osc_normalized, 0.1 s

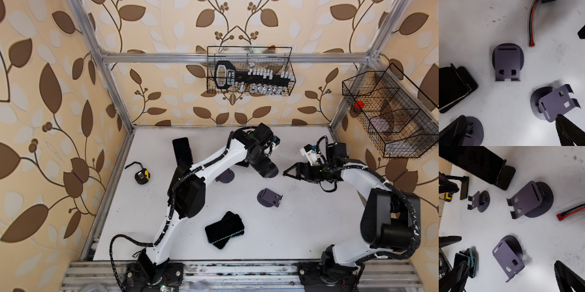R 338 -231 122, 37 66 -65, 25 -75 -62, 93. L 375 -97 144, 28 -37 -89, -81 -59 -1, 93. Camera -162 77 885, 65 -1 -76, -1 -100 0

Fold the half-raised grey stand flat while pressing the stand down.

done
